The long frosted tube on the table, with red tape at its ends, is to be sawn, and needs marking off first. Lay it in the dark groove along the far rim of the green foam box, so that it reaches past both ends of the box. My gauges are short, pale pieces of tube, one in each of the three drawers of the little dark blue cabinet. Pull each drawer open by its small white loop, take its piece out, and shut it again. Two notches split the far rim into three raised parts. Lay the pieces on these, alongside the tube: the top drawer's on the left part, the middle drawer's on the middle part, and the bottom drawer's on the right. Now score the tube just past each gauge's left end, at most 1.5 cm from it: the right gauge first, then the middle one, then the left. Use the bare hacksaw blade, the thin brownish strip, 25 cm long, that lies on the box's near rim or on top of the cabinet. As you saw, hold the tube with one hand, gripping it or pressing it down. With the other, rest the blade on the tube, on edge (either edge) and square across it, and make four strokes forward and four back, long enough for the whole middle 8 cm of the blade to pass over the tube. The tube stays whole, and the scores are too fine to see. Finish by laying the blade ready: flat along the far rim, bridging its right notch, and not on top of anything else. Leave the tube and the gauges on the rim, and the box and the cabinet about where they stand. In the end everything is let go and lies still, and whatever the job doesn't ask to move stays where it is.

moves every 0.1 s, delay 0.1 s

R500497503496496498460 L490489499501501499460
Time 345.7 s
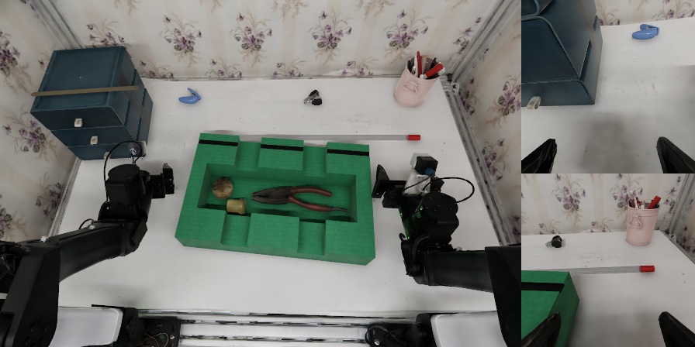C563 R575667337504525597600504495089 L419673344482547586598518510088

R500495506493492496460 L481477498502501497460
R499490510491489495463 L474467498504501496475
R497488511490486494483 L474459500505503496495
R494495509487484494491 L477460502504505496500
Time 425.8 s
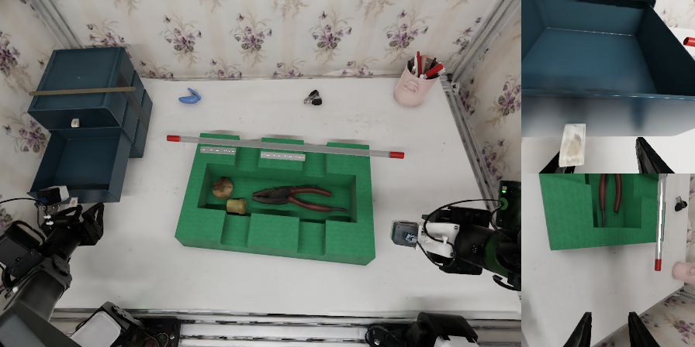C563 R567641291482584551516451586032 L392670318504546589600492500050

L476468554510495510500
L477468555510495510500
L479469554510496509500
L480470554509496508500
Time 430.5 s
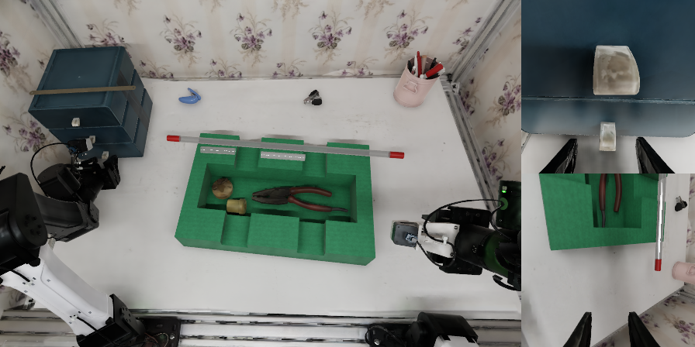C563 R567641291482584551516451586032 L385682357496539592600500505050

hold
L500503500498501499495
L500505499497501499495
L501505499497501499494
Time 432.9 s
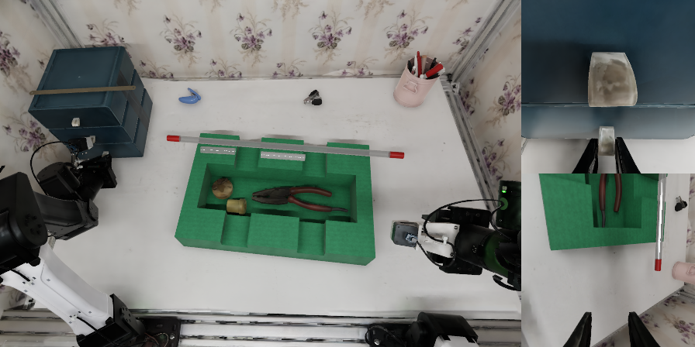C563 R567641291482584551516451586032 L385682358497539592600500503013

L502500470
L503500458
L503500454
L503500454
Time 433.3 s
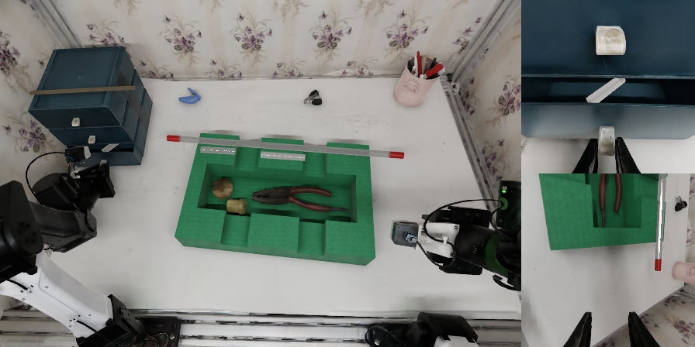C563 R567641291482584551516451586032 L385682348496539592600501504014

L504500455
L504499455
L504499455
L504499455
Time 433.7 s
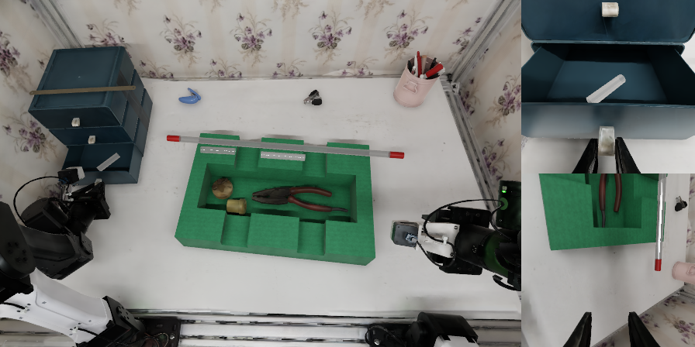C563 R567641291482584551516451586032 L385682333496540592600501504014

L504499456
L505499457
L505499461
L505499466
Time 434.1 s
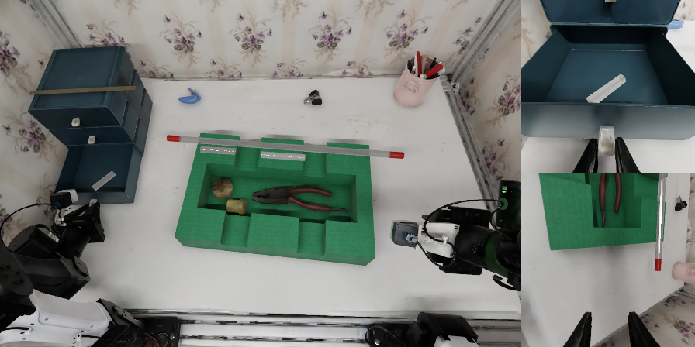C563 R567641291482584551516451586032 L386682319496539592600500504014

L504499479
L503499490
L503498497501502500520
L503498498501501500520
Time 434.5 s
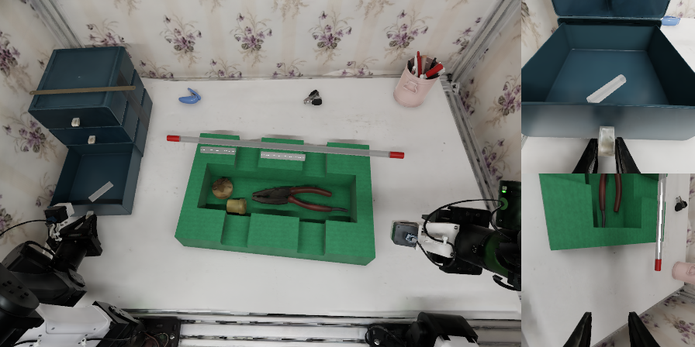C563 R567641291482584551516451586032 L385682314496539592600501505020

L504499498501501499512
L504501498
L505502498
L505503498
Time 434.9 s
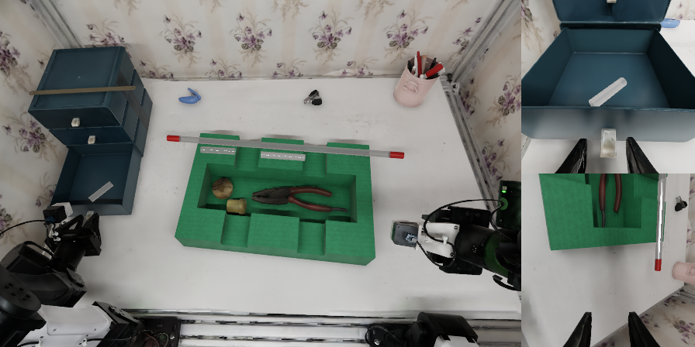C563 R567641291482584551516451586032 L385681314495538592600502504032

L504486495492501498500
L503468493485501498500
L501461495480500498500
L505478494473499493500
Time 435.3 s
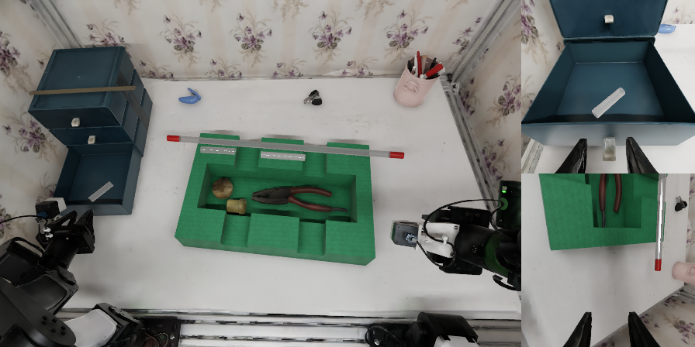C563 R567641291482584551516451586032 L384669314494538592600508503032

L513513494466498485500
L514525496464496485500
L510524503466496489500
L504519508468496493500
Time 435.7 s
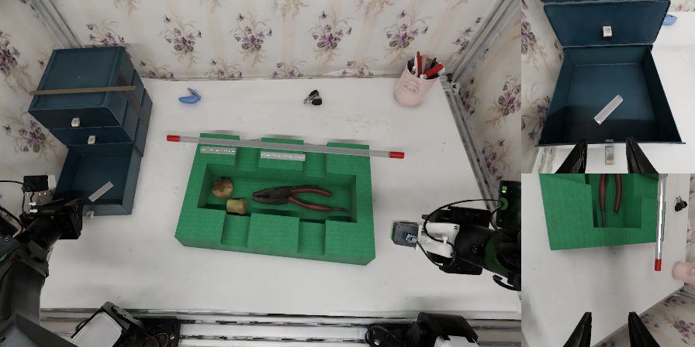C563 R567641291482584551516451586032 L386663317498558582600504500032

L499516509471495495500
L497514507474494497500
L497511504478494498500
L497509499484495499500
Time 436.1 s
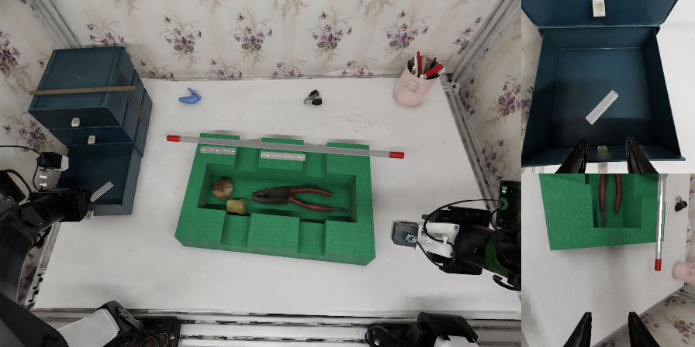C563 R567641291482584551516451586032 L387666323500577564600501499032

L497507499486495499500
L499506500487496499500
L498504504488497499500
L499503505488497500500
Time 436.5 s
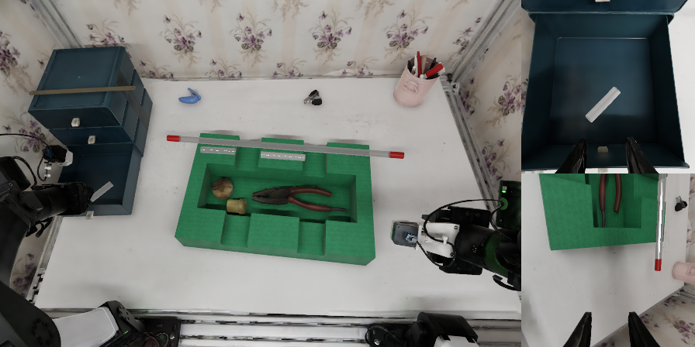C563 R567641291482584551516451586032 L387668324499583556600500501032

L498504504488497500500
L499504503489497500500
L499503499491497500500
L499503497493497500500
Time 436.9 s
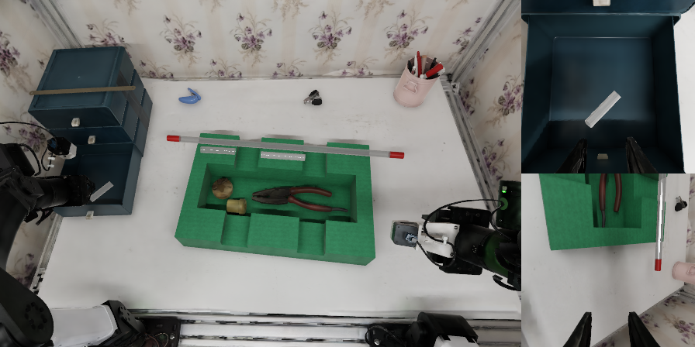C563 R567641291482584551516451586032 L387668326499586550600500501032

L499502496495498500500
L499501498496498500500
L499501498496499500500
L499501499496499500500
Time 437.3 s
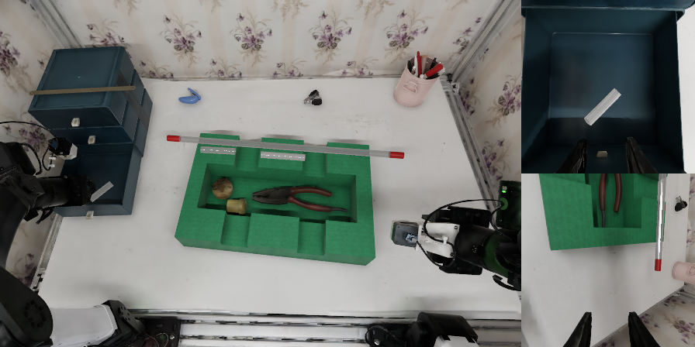C563 R567641291482584551516451586032 L387668326499588548600500502032

L499501499497499501500
hold
hold
hold
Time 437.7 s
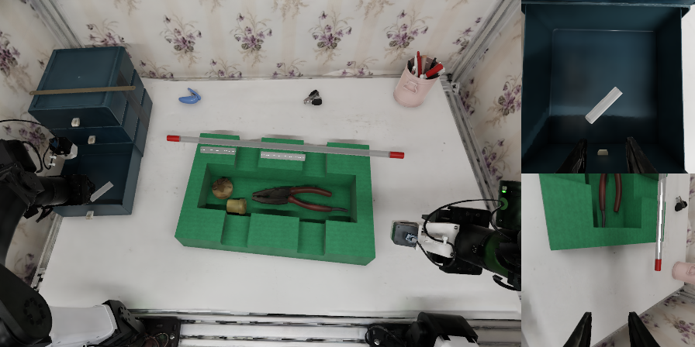C563 R567641291482584551516451586032 L386669325498589546600501503032

hold
hold
hold
L501500504498508500500
L502501507496516501500
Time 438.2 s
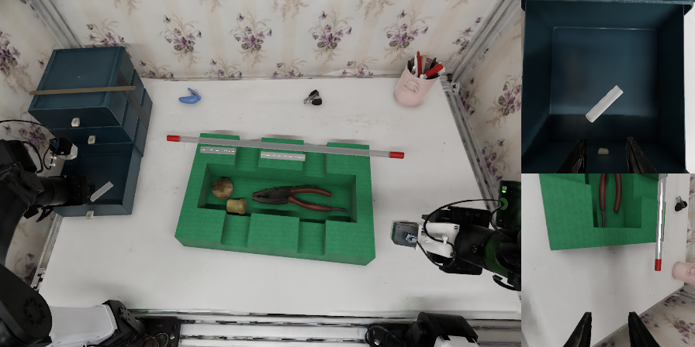C563 R567641291482584551516451586032 L386669325498589545600501503032

L502502509494523502500
L505504508494527502500
L508505506493530501500
L510505505493531501500
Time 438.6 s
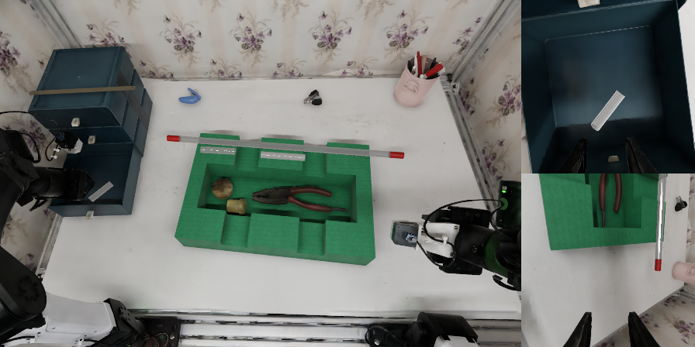C563 R567641291482584551516451586032 L385669329504592539598504482032

L510505505492532501500
L511505504492532500500
L511506503492531500500
L511508502492531499500
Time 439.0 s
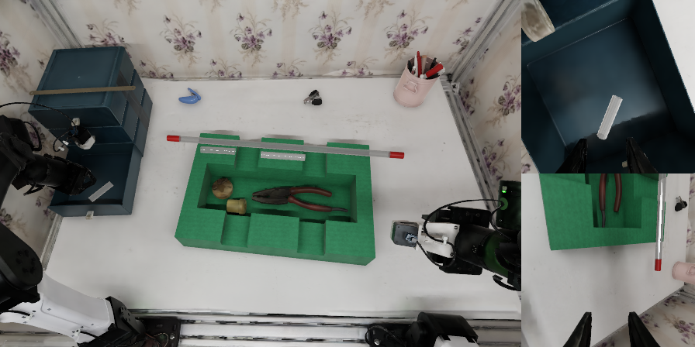C563 R567641291482584551516451586032 L385670333510595531589505455032

L511514499493525499500
L510518497495519498500
L509519494496514498500
L507517495497510498500
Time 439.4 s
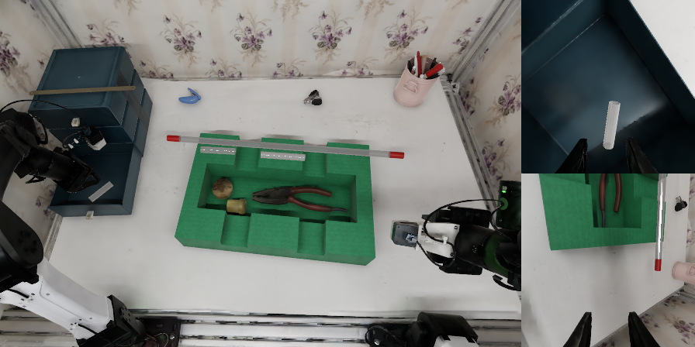C563 R567641291482584551516451586032 L386673335514596524579504439032

L506516495497508498500
L506516496497507498500
L506516496497507498500
L506517496498506498500
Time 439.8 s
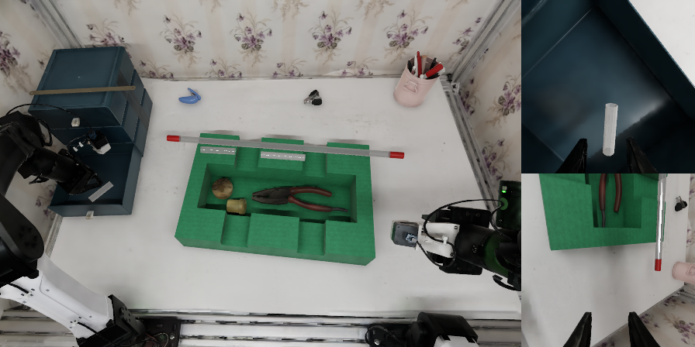C563 R567641291482584551516451586032 L386676334516596521575502434032

L505516497498506498500
L505513496498504498500
L505511496498503498500
L505508495498503498500
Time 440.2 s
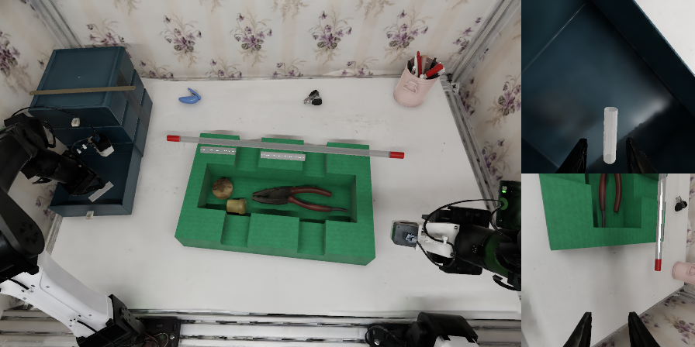C563 R567641291482584551516451586032 L386678335517597520573502432032

L505507495498503498500
L505508495498502498500
L505507495
L504507496
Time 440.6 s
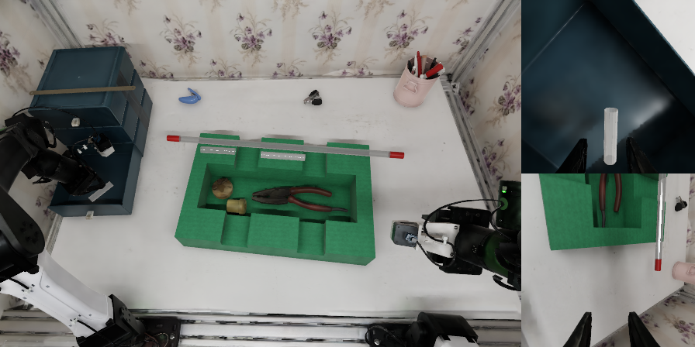C563 R567641291482584551516451586032 L386679335517597520573502431032

L504505496
L503503498
L502501499
hold
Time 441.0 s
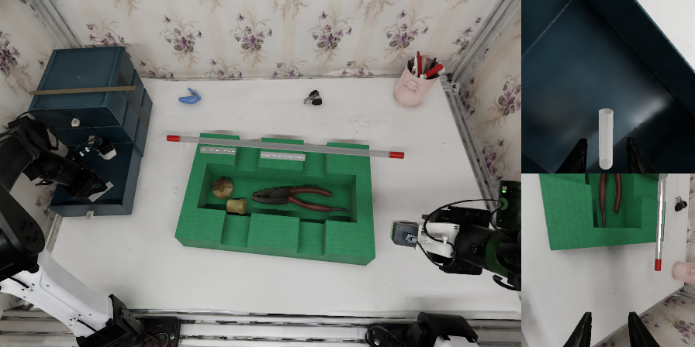C563 R567641291482584551516451586032 L387680334518597518572500430032

hold
L501508501
L500516502
L500521502
L499521503
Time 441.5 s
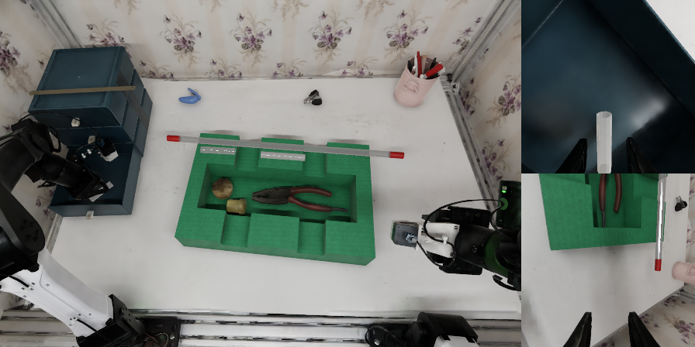C563 R567641291482584551516451586032 L387683333518597517572499430032

L498512504
L498504505503500501500
L498501503
L499501501
